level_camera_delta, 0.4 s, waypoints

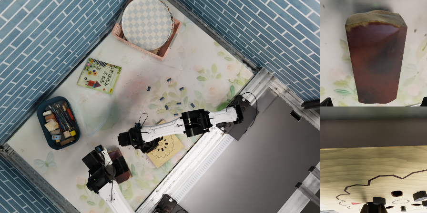R -33 1244 -80, 29 90 -34, 79 -2 61, 12. L -211 1146 -170, 1 100 -1, 89 0 46, 94. Camera 1283, 0 100 9, 100 0 0

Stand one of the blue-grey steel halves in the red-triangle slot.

R500489500499500501512 L500500500
